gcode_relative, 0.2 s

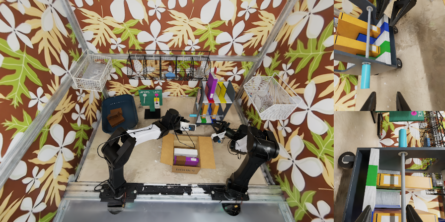R 394 -276 111, 70 71 -8, 7 4 100, 40. L 362 -88 154, 43 -77 -48, -71 4 -70, 24. Camera -130 44 880, 63 0 -77, 1 -100 1

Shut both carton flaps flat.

T1 G91 G1 X-9.3 Y-2.8 Z-1.1 A0.5 B2.1 C-0.2 S33.3
T2 G91 G1 X-12.9 Y10.5 Z8.6 A-0.2 B1.5 C-0.7 S17.2
